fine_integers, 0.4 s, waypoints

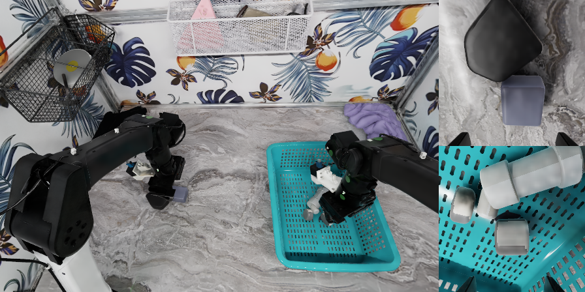R 267 -234 76, -6 -1 -100, 50 -86 -2, 55. L 331 216 75, -5 0 -100, 99 -10 -5, 68. Camera 0 -4 692, 61 12 -78, 8 -99 -9
26669,-23424,7568,-30271,-8155,907,5493,33067,21620,7508,-23062,-20830,483,6773

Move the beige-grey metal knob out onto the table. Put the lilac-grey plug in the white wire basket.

27924,-23186,2701,-30304,-8228,72,5452,33851,21426,2672,-23329,-20952,207,6828
